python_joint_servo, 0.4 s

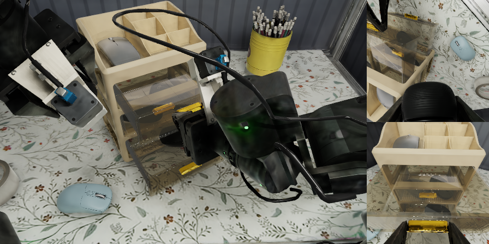R joints 80 69 40 1 49 21, 180 0 207, 83 45 -33, 47 -88 1, 50. L joints -48 64 87 -91 -5 92, 146 168 279, 31 -22 -93, -60 71 -37, 60. Camera -133 30 497, 71 -3 -70, -4 -100 1
right.servo_j([1.390, 1.205, 0.700, 0.013, 0.851, 0.368])
right.gripper.move(0.050)
left.servo_j([-0.838, 1.121, 1.514, -1.583, -0.090, 1.599])
left.gripper.move(0.060)

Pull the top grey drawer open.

right.servo_j([1.454, 1.133, 0.653, -0.054, 0.928, 0.417])
right.gripper.move(0.048)
left.servo_j([-0.846, 1.125, 1.510, -1.575, -0.090, 1.598])
left.gripper.move(0.049)
